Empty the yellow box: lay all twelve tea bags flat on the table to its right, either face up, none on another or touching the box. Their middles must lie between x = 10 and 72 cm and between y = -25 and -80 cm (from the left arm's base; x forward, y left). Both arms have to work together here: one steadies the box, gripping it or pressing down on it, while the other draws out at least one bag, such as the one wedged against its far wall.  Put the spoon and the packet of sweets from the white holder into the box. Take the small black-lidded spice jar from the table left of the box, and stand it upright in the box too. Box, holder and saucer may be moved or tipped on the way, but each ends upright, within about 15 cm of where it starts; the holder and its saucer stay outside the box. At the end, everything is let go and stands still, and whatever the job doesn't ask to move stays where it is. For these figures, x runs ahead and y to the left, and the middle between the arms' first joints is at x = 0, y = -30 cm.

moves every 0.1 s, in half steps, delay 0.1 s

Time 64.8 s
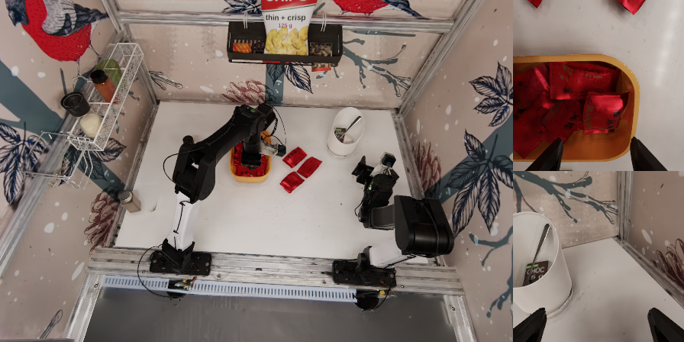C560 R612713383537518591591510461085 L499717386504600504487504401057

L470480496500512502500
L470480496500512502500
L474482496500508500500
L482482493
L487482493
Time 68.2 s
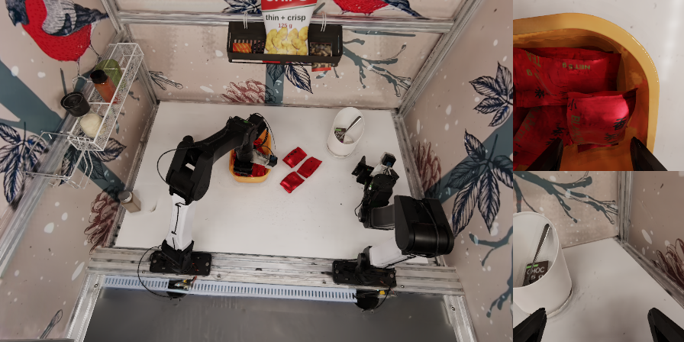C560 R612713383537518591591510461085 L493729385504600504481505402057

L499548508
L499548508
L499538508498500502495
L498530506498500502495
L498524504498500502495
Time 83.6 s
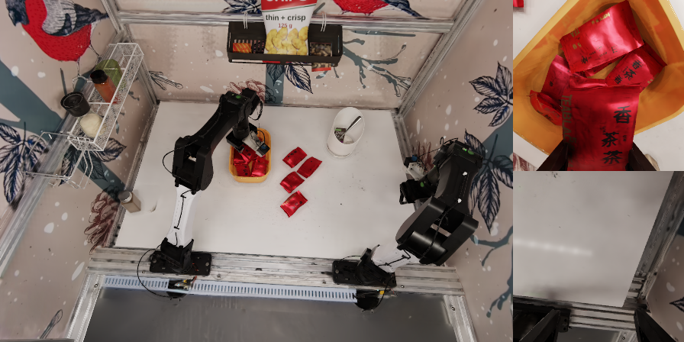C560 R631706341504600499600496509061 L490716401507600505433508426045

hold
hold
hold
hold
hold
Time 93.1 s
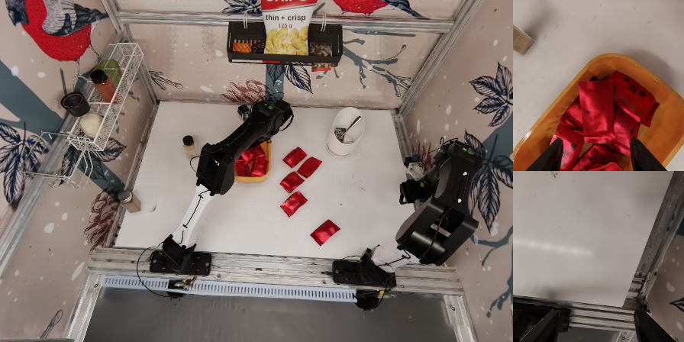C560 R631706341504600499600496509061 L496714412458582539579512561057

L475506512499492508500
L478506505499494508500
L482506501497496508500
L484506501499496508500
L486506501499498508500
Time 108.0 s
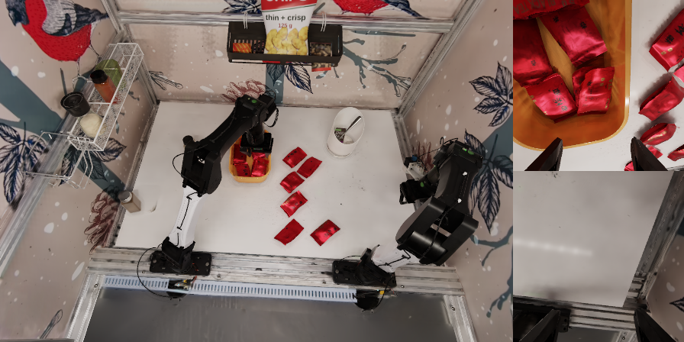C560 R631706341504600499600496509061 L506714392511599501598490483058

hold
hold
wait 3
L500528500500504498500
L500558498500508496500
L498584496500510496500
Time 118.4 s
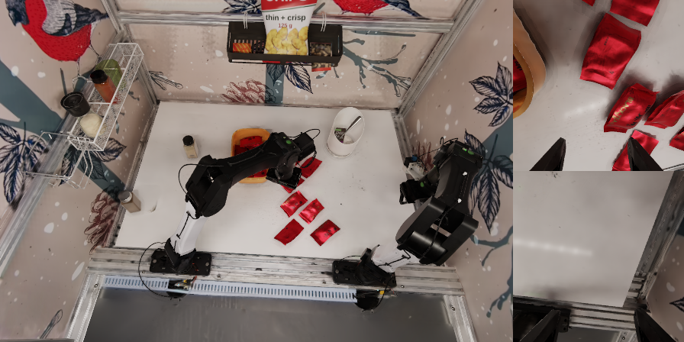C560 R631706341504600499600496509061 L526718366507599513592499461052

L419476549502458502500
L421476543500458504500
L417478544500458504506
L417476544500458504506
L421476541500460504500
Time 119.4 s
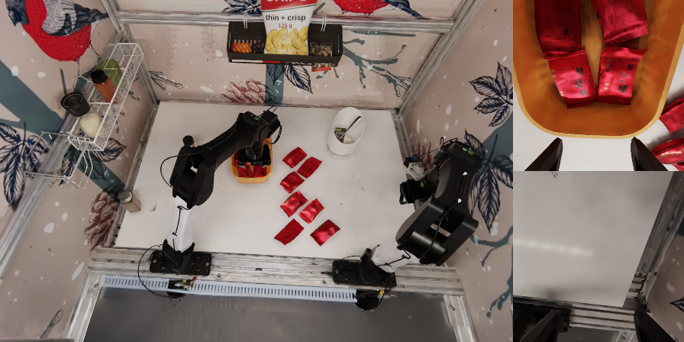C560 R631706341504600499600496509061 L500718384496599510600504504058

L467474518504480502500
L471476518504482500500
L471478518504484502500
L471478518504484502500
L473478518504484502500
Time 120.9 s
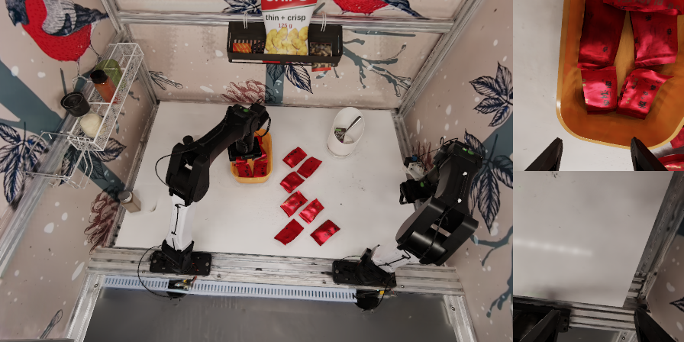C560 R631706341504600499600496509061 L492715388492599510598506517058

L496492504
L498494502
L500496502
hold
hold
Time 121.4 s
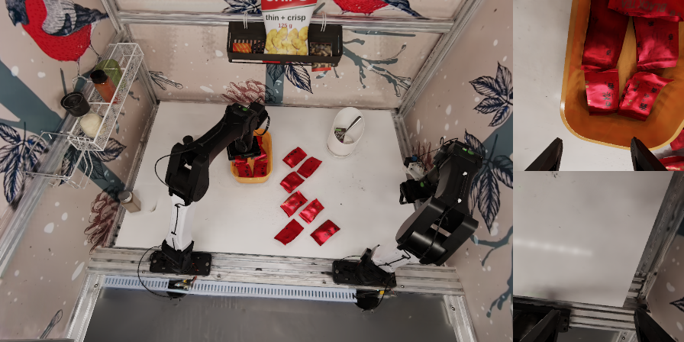C560 R631706341504600499600496509061 L492714388492599511598506518058

L506518504498492504500
L514538507497486510500
L514552507497488510500
L510564501495492508500
L506566494494496506500
L506568494
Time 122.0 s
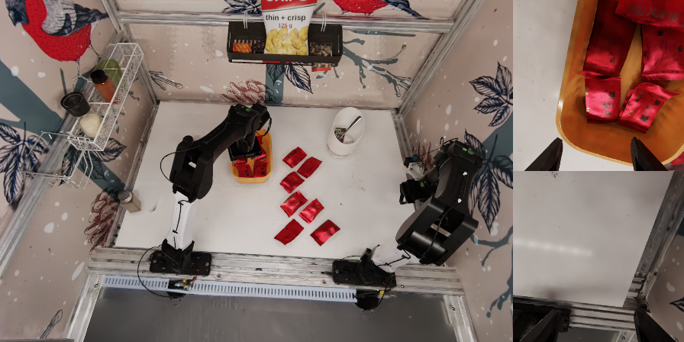C560 R631706341504600499600496509061 L492719390488599510596509526058

L504580498
L502588500
L502586502
L502576502
L504572504
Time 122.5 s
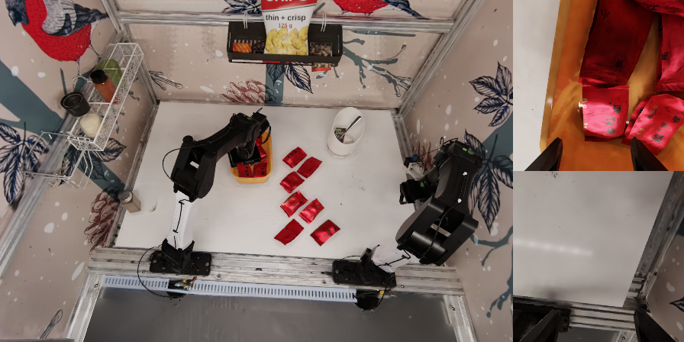C560 R631706341504600499600496509061 L491729390487599509596511526058

L502572502
L500572500
L498570498
L498554498498504502495
L498540496498504502495
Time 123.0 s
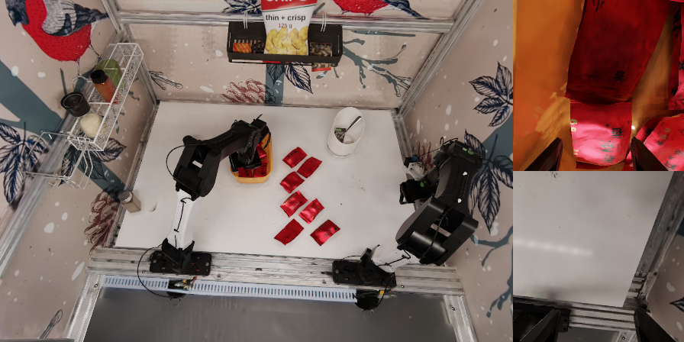C560 R631706341504600499600496509061 L492738391487599510596510526057

L496532496496504502495
L496528494496504502495
L495528492494504504495
L495528490494504504495
L495524490494502504495
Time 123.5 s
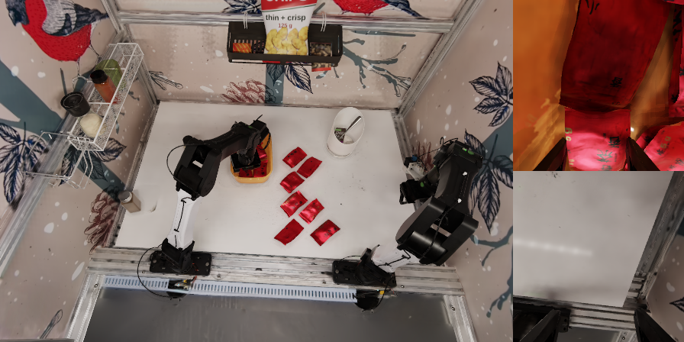C560 R631706341504600499600496509061 L492739391488599511596509526047

L495520490494502502495
L495512492496502502495
L495510492496502502495
L495506492496500502495
L495506492496500502495
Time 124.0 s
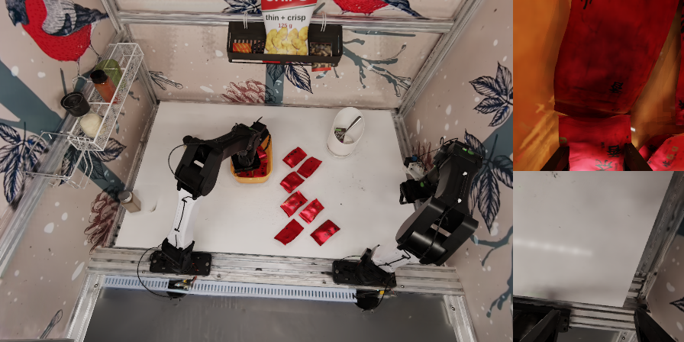C560 R631706341504600499600496509061 L492741391488599511596509525040

L495506492496500502495
L497504492496500502495
L497504492496500502495
L499482492496500502508
L501460490
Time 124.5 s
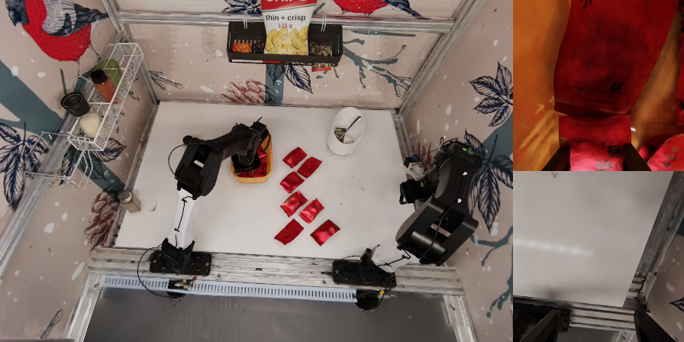C560 R631706341504600499600496509061 L492741391488599510596509525039

L503424492494500496500
L510392497493500488500
L519370509495500480500
L517364509496500476500
L512380505497500478500
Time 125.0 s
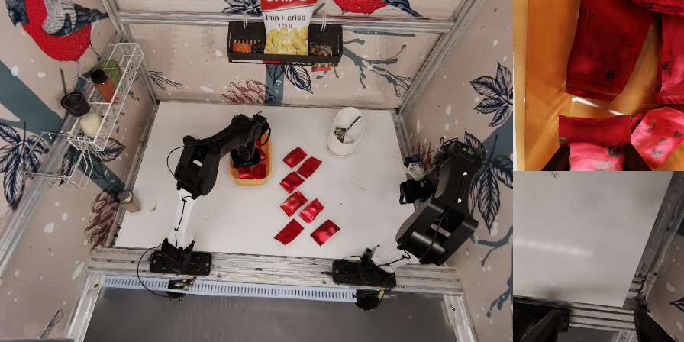C560 R631706341504600499600496509061 L492728391489599503597509524040

L510398497495500480500
L510426495499500484500
L512448497501500486500
L510464499503500490500
L512466505507500489500
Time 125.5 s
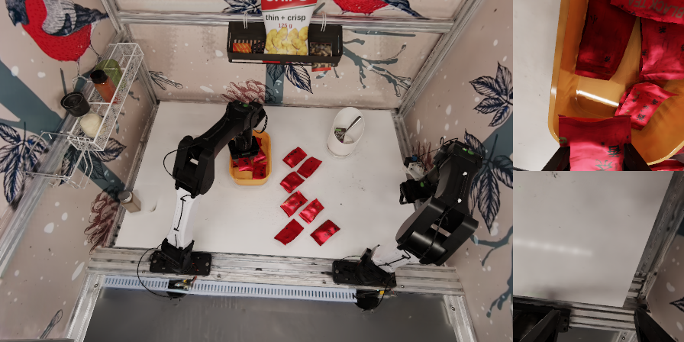C560 R631706341504600499600496509061 L492719390493600498597507524040

L513466511509498489500
L515466513509498489500
L513466513509498489500
L511470511509498491500
L504478506508498493500
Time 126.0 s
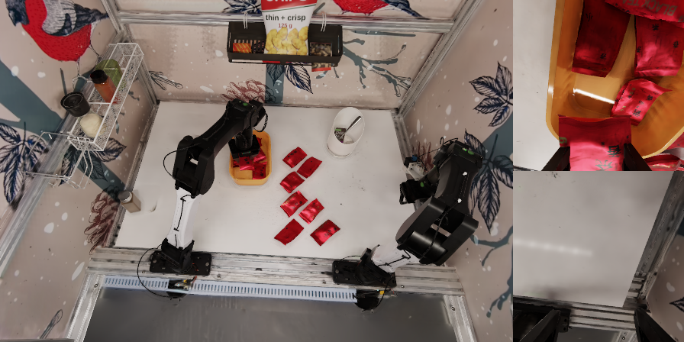C560 R631706341504600499600496509061 L493718390496600499597504524040

L502482504506500496500
L502484504506500498500
L500492504
hold
L500502504
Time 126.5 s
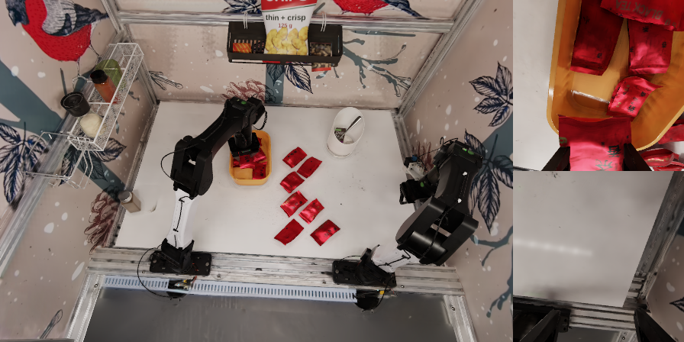C560 R631706341504600499600496509061 L493715390498600501597502524040

hold
hold
hold
hold
L511502477500514500500
L521502453500528500500
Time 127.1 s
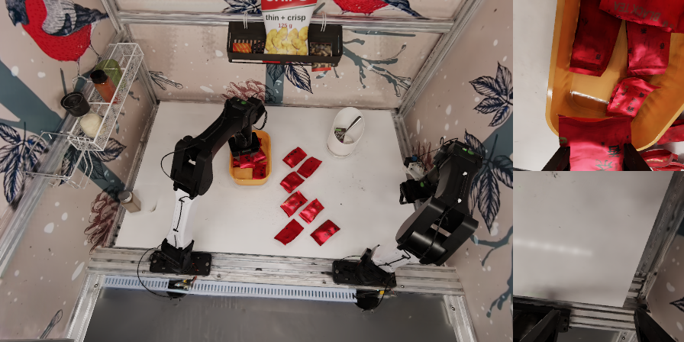C560 R631706341504600499600496509061 L493715391498600501597501524040

L529504428500542502500
L538502415500550500500
L542502415500554500500
L539506417500554500500
L537508419500554500500
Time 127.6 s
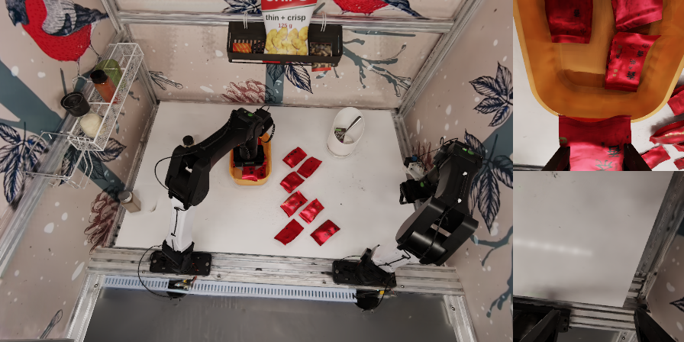C560 R631706341504600499600496509061 L498715377499600501600501500040

L537510417500556500500
L539508417500556500500
L537508419500554500500
L537508419500554502500
L535510418500554502500
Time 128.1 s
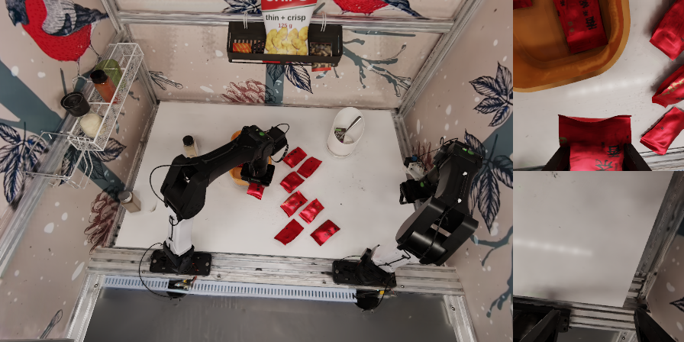C560 R631706341504600499600496509061 L507715358500600502593500463040

L532512416500554502500
L530514416498554502500
L531522418498552502500
L531530418500552502500
L520528443500538502500
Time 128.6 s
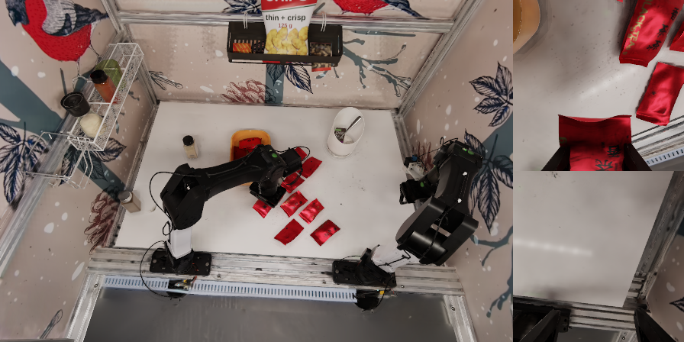C560 R631706341504600499600496509061 L513716343501600502578501437040

L513546459500530502500
L512564471500522500500
L508578471500520500500
L509588479500516500500
L513594487500512498500
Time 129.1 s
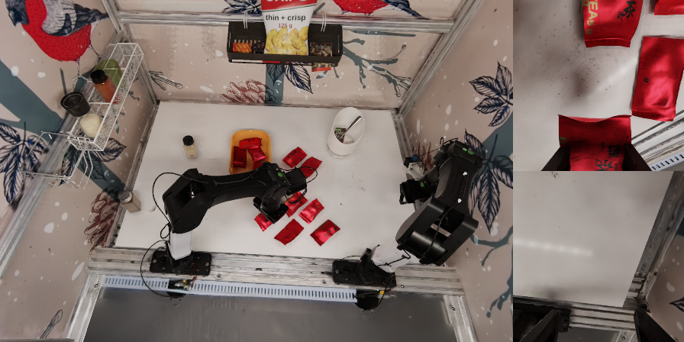C560 R631706341504600499600496509061 L515726334500600501565501424040

L510588495500506500500
L508584495
L506574496
L504554494498504502514
L499540492498504504512
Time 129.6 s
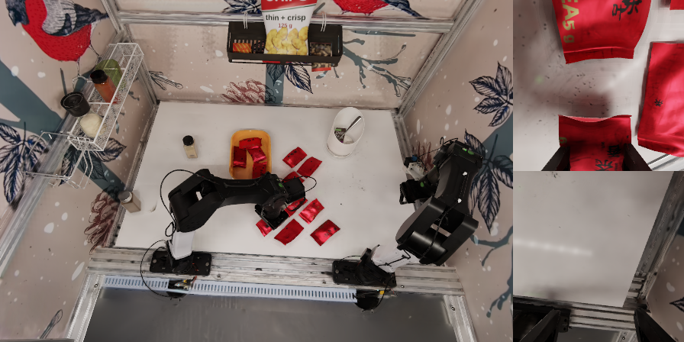C560 R631706341504600499600496509061 L516737335503600502565500424045

L497530490498504504506
L493528488496504506500
L489528489497504508500
L487528487497504508500
L489496487497504508500
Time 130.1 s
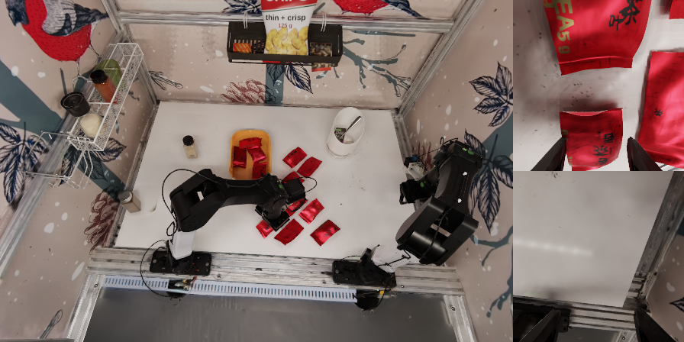C560 R631706341504600499600496509061 L517739335503600503564500423051

L491458491496502506500
L496408500
L499370510500496500500
L491366541500482496500
L476376564498468496500
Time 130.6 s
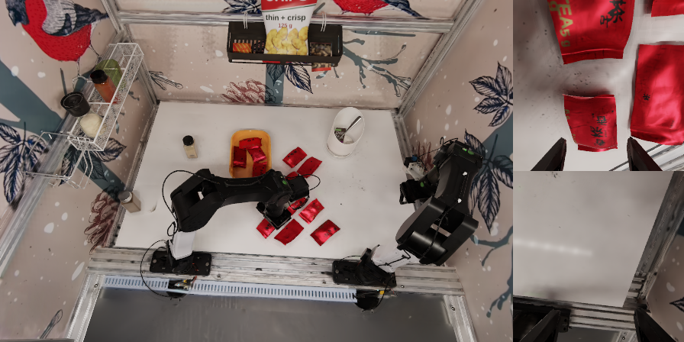C560 R631706341504600499600496509061 L519727336502600502564500423051

L461418583496458498500
L460448585494454500500
L468472556494464500500
L478484556492464501505
L482490563492460499505
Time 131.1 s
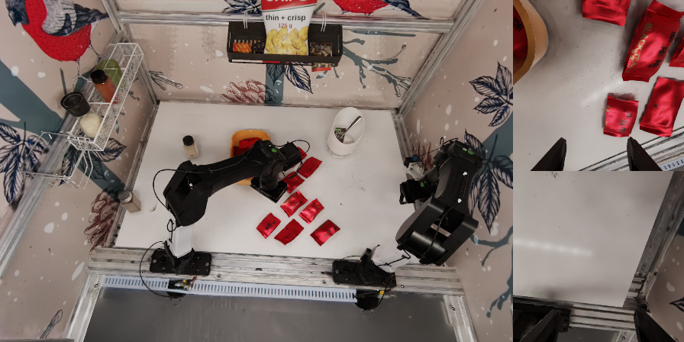C560 R631706341504600499600496509061 L513716352503600504580500440053

L486490561494464496500
L485490569496460496500
L485488569496460494500
L490488561496464494500
L486490567496460494500
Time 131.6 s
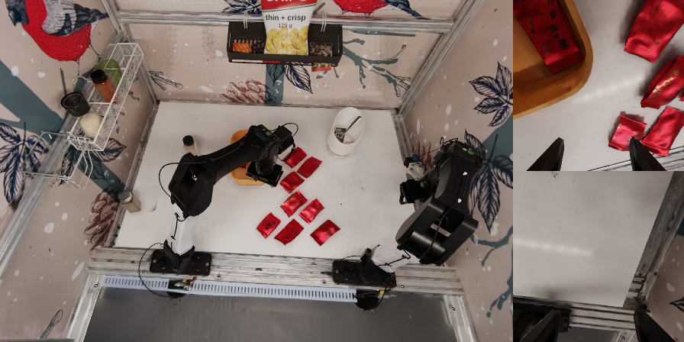C560 R631706341504600499600496509061 L511716366504600503590498457056

L485488569494458494500
L488488561494462494500
L486490559494464494505
L485492547494466496505
L489492545494470496500
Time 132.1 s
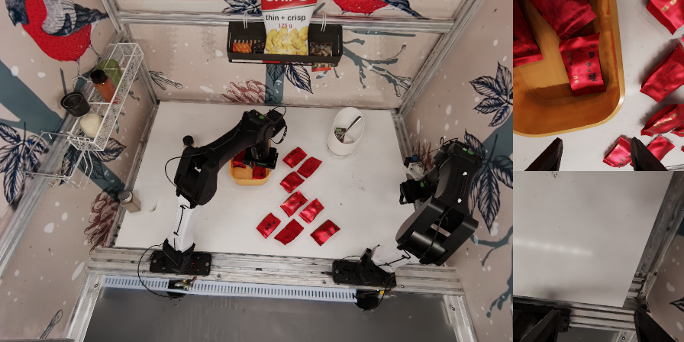C560 R631706341504600499600496509061 L509715379505600504597496477059

L489492539494472496500
L490492527494478496500
L489492521494480496500
L491492517496482498500
L493494518496484498500
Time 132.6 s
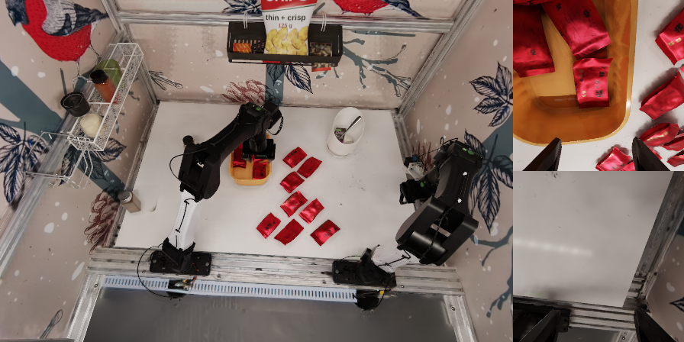C560 R631706341504600499600496509061 L507715387506600503599494489060

L493494518496484498500
L491494521496484498500
L489494521496484496500
L491494517496484496500
L493496509496488498500
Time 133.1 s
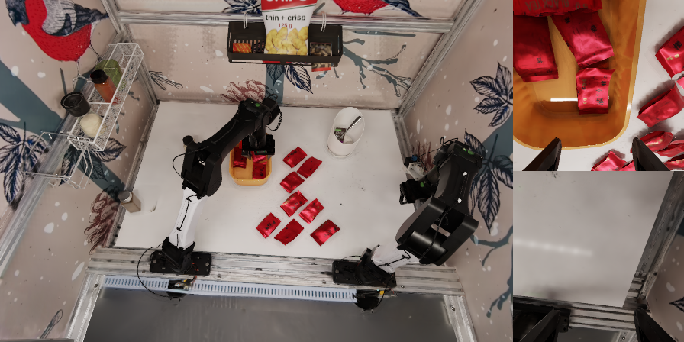C560 R631706341504600499600496509061 L507715390506600504600494495060

L496496504496490498500
L496496502496492498500
L498494502498492498500
L498494502498494498500
L498496502498494498500
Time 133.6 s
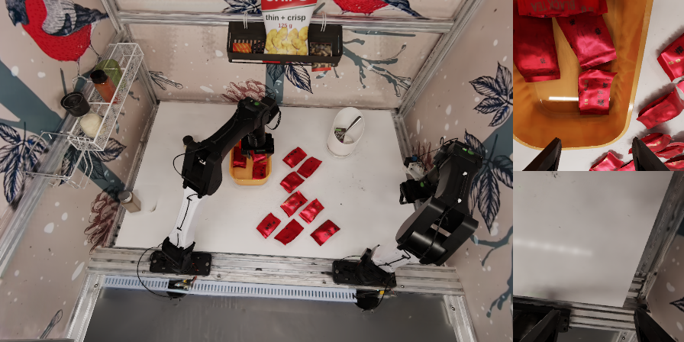C560 R631706341504600499600496509061 L507714391506600503600494498060

L496498502
hold
hold
hold
hold
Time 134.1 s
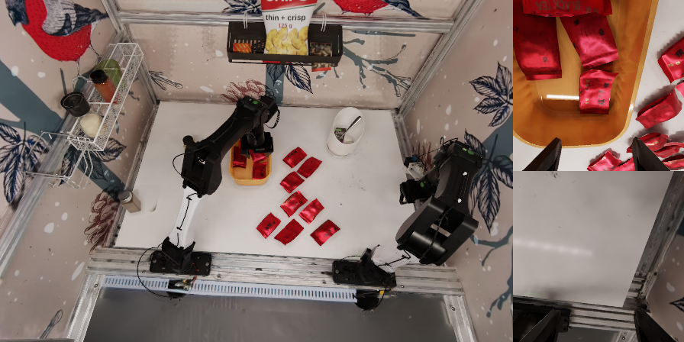C560 R631706341504600499600496509061 L506714391507600502600493500060

hold
L499518488500506500500
L496538474500512500500
L496546474500512500500
L503528488508510495500
L515506509515508489500
L515504513517508489500
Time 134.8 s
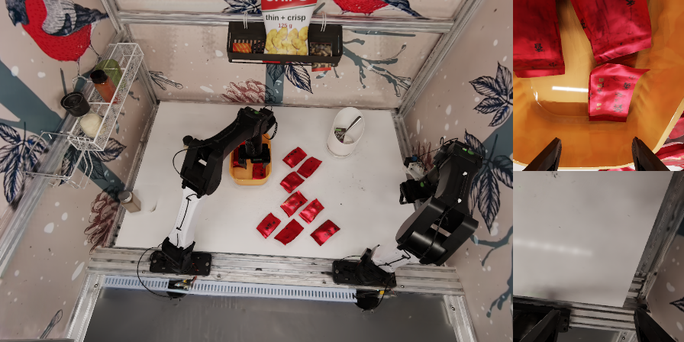C560 R631706341504600499600496509061 L503727387503600496600497499060

L517516509513508491500
L514530507511508491500
L516530505512506493500
L516528505510506493500
L518526507510506493500
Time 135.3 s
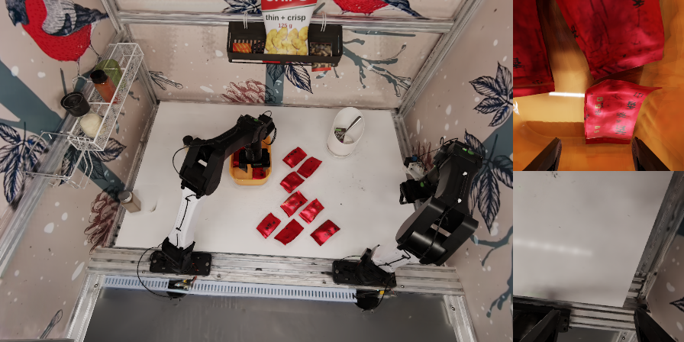C560 R631706341504600499600496509061 L503735387504600498600496499060

L518532505508506495500
L514538499506506496500
L514540497504506498500
L510532495502506498495
L510520495502506500495
